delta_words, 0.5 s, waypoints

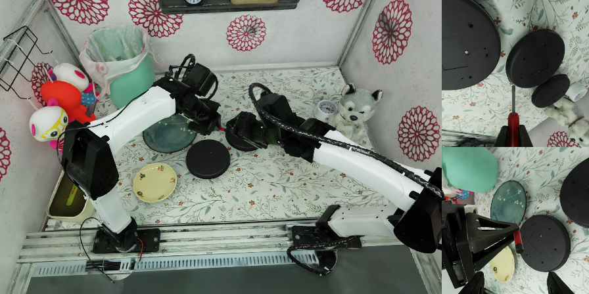R 35 602 455, -58 60 55, 72 70 0, 55. L -29 655 504, 42 88 21, 46 -40 79, 9. Camera 832, -2 84 55, 100 2 0

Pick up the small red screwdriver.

R right 0 tipaway 0 L right 7 up 13 tipnear 3 ccw 3 tipright 2 close 9
